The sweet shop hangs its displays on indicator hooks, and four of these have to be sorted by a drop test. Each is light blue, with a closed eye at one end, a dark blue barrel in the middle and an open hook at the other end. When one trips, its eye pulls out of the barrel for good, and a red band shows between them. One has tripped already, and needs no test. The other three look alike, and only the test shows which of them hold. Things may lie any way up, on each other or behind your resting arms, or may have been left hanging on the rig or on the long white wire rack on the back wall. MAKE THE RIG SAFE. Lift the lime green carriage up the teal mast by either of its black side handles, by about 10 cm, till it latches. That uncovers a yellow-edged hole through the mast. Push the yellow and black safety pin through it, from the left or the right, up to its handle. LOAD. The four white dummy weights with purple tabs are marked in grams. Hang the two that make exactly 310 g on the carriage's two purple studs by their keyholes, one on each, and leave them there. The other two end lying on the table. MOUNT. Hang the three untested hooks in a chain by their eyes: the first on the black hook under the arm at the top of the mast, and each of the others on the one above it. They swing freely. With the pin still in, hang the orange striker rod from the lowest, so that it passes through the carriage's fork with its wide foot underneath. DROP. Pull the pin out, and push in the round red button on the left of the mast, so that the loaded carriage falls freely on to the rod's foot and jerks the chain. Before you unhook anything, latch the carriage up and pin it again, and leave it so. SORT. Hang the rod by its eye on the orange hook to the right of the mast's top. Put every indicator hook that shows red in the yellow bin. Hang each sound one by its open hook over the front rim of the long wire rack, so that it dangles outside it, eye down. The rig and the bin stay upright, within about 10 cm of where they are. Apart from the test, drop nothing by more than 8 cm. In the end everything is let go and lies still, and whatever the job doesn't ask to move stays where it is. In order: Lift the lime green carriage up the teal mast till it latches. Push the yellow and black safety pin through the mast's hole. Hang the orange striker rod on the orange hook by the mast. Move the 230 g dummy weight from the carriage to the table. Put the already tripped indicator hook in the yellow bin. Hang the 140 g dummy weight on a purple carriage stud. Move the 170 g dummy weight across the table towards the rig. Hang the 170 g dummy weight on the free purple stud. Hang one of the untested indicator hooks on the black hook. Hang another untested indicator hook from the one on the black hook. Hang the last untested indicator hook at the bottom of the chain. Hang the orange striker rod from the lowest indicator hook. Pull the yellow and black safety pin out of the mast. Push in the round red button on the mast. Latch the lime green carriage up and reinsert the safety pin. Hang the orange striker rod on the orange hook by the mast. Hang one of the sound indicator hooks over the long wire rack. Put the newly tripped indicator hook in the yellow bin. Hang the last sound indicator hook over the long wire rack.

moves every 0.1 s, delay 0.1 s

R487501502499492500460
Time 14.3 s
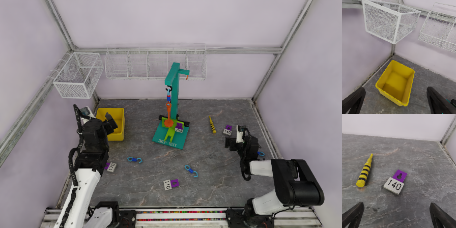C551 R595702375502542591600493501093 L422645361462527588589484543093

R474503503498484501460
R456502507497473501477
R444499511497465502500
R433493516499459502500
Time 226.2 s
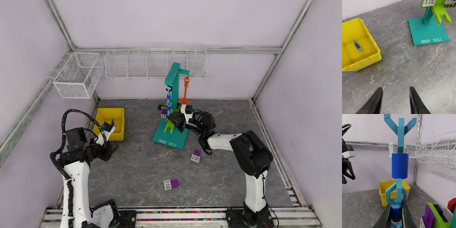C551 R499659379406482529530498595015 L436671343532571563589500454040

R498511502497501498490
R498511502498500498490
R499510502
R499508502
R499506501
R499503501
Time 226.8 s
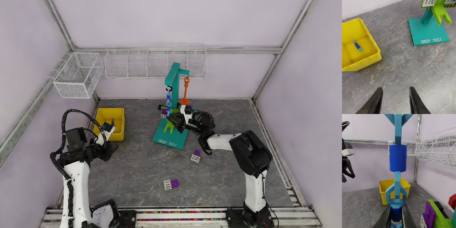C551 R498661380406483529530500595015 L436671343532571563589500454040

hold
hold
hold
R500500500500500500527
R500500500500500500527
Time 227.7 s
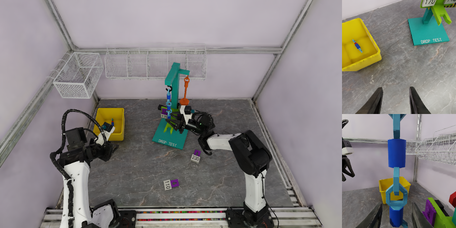C551 R498662380406484530530500595041 L436671343532571563589500454040

R509499496501500501500
R519500491502499501500
R532505494499505500500
R541503498498510499500
R545480501496523496500
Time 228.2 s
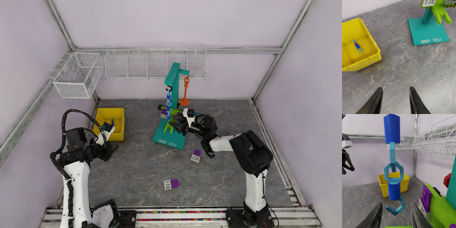C551 R504669379406488533532504595041 L436671343532571563589500454040

R548459505496534493500
R546436509498541491500
R546430514498544490500
R535438520495542491500
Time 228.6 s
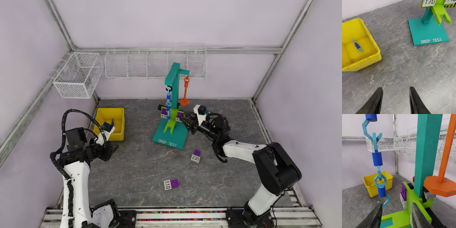C551 R519655379419493559559503581041 L436671343532571563589500454040

R526444526493539492500
R517452530493532494500
R513458528494526496500
R508467521496518498500
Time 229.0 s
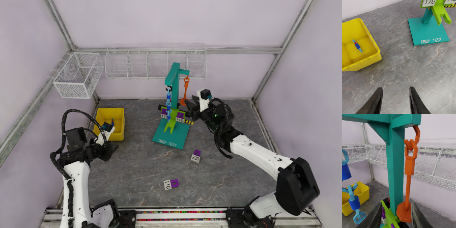C551 R524634386443497582582500557041 L436671343532571563589500454040

R501475516498512499500
R499489509498507499500
R499493503499504500500
R500493499
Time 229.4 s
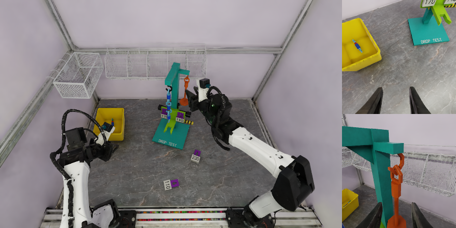C551 R525628392453501588588500547041 L436671343532571563589500454040

R500489498
R499487497502500502500
R498487497503500502500
R499487497503500502500
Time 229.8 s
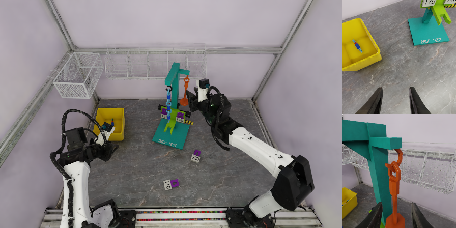C551 R525628392454502589589500546041 L436671343532571563589500454040

R499489497
R501491498
R501492498
R501493498
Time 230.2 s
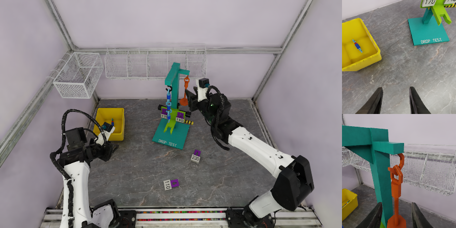C551 R525627391454501589589500546041 L436671343532571563589500454040

R501494499
R501494499
R501495499
R501496499
R501497499
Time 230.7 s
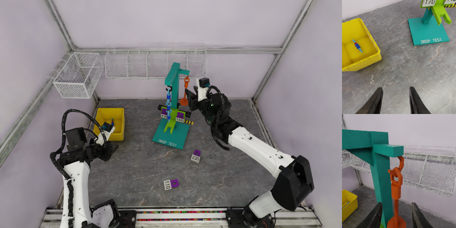C551 R525626391454500589589500546041 L436671343532571563589500454040

R501497499
R501498499
R501498499
R501498499
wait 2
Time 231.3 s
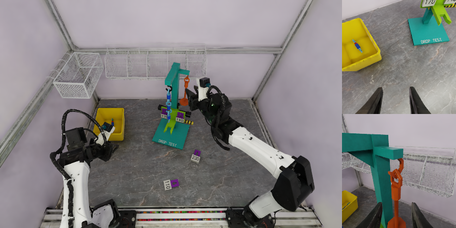C551 R525626391454499589589500546041 L436671343532571563589500454040

hold
hold
R497500507
R495499512
R494501513500499500500
